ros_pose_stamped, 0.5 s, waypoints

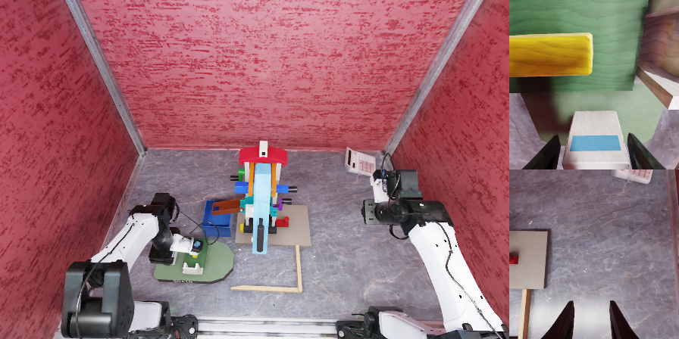R 288 -307 225, 52 0 -85, 0 -100 0, 33. L 209 317 72, 0 5 -100, -100 3 0, 64. Camera -122 37 898, 65 1 -76, 2 -100 1
right_pose: {position: {x: 0.2878, y: -0.3066, z: 0.2251}, orientation: {x: 0.962, y: 0.002, z: 0.273, w: 0.001}}
right_gripper: {position: 0.0332}
left_pose: {position: {x: 0.2091, y: 0.3167, z: 0.0717}, orientation: {x: -0.697, y: 0.717, z: 0.018, w: 0.019}}
left_gripper: {position: 0.0644}

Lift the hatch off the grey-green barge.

right_pose: {position: {x: 0.2878, y: -0.3066, z: 0.2251}, orientation: {x: 0.962, y: 0.002, z: 0.272, w: 0.001}}
right_gripper: {position: 0.0331}
left_pose: {position: {x: 0.2182, y: 0.2850, z: 0.1266}, orientation: {x: -0.694, y: 0.718, z: -0.030, w: -0.031}}
